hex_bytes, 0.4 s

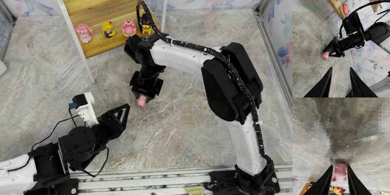R -15 681 339, -18 97 -19, 94 11 -32, 33. L -72 556 237, 52 26 81, 55 -83 -8, 44. Camera 701, 0 89 45, 100 0 0

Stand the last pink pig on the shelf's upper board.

7FA8037FE7F87FB803C3080080080080080080081F
